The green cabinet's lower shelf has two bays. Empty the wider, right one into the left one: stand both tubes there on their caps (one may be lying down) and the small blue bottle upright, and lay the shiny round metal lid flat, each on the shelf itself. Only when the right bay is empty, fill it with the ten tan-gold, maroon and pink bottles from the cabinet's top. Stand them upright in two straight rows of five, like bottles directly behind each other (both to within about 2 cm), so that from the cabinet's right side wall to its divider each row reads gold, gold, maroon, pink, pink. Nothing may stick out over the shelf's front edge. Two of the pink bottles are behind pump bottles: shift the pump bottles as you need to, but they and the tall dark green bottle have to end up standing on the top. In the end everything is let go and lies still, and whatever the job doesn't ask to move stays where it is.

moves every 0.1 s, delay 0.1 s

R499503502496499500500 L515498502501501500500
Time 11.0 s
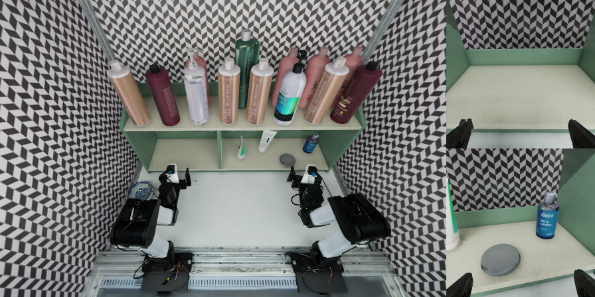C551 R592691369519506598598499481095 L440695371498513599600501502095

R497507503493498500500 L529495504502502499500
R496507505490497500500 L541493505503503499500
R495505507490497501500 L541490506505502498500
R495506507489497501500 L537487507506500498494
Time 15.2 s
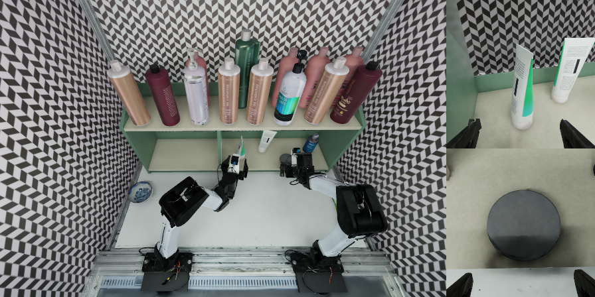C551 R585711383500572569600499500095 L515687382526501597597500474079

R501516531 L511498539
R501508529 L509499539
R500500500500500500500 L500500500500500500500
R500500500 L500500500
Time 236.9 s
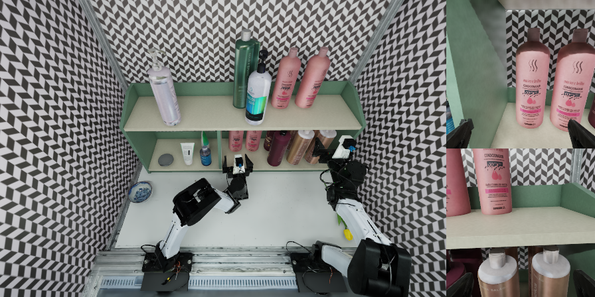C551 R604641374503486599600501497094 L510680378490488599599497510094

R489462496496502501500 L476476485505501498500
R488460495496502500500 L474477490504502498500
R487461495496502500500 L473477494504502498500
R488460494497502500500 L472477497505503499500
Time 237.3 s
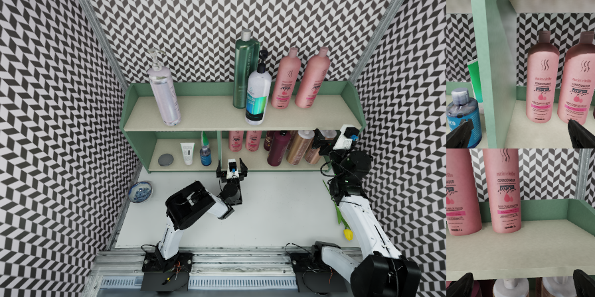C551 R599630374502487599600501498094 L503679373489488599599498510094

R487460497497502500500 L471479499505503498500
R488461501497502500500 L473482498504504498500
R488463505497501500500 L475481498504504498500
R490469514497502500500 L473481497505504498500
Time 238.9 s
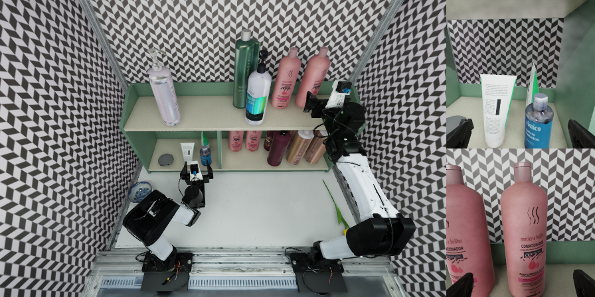C551 R590604398499487599600501501094 L465677370488488599599499512094

R504492506498502500500 L494493500501504500500
R504492505 L494492500501504500500
R503491504 L494492500502503500500
R503491503 L495493499501503500500
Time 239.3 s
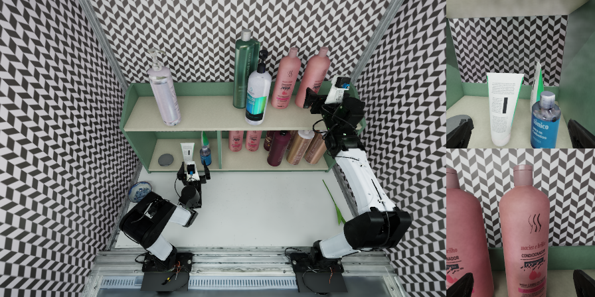C551 R590603402499487599600501501094 L462677369488489599599500512094

R503493502 L497494499501503500500
R503494499 L500492500502504500500
R503494497 L501491500502503500500
R503493496 L502491500502503500500
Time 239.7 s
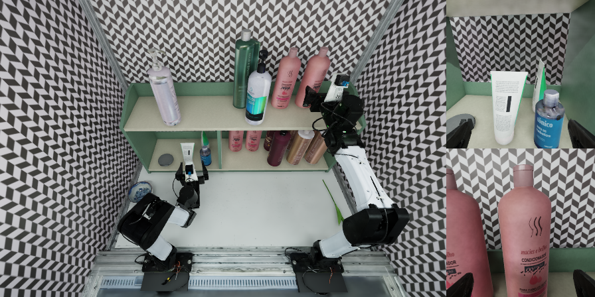C551 R589603403499488599600501501094 L460678369489489599599500511094

R503493496 L501491500502503499500
R503492496 L501491500502503499500
R503493497 L501492500502502499500
R503496497 L501496500
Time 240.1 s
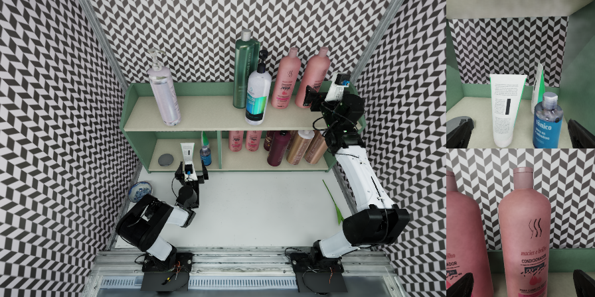C551 R590601403499488599600501501094 L460676369490488599600499510094

R503499498
R502500499
R501499499
R501498498
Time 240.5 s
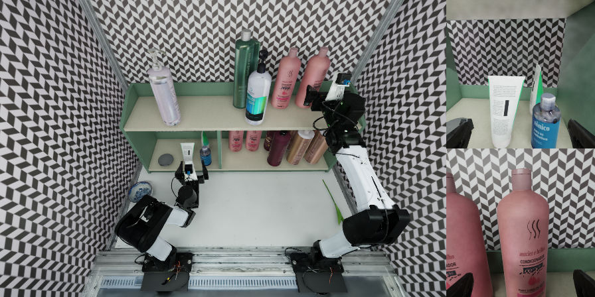C551 R590601403500488599600501500094 L461676369492488599600499508094

R501498498
R501498499
R500498499
R500498499
R499498499
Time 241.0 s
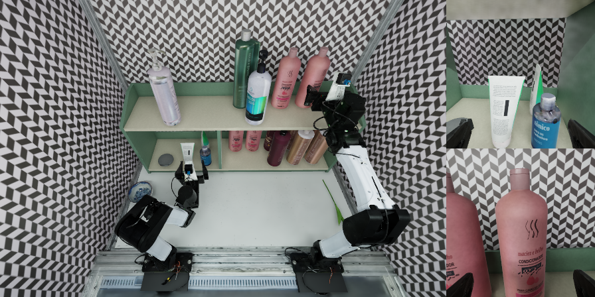C551 R590601403500489599600501500094 L461676369491488599600499509094

R499498499
R500497513
R500497528
R500499541
R500510546
R500516538495500499500
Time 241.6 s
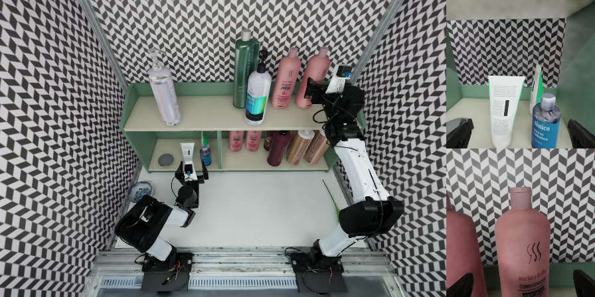C551 R590597411500484599600501500094 L461676369491488599600499509094

R500515531496500499500
R500510524497500500500
R500507523
R501510522
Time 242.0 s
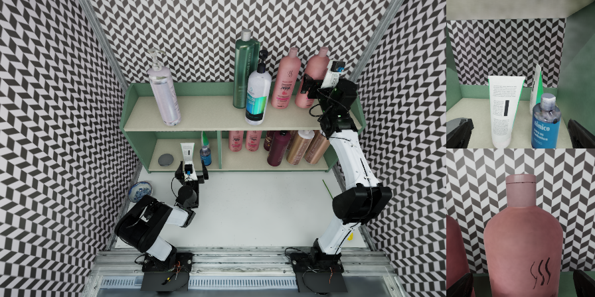C551 R590597418500485599600501500094 L461676369491488599600499509094

R501513520496500500500
R501516519496500500500
R500515516496500500500
R500515516496500500500
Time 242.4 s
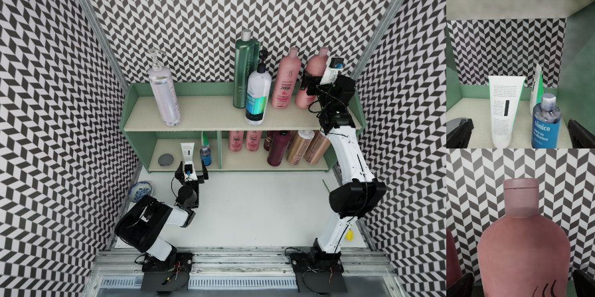C551 R590597422500485599600501500094 L461676369491488599600499509094

R501514516496500500500
R500514517497500500500
R500515515496500500500
R501516512496500500500
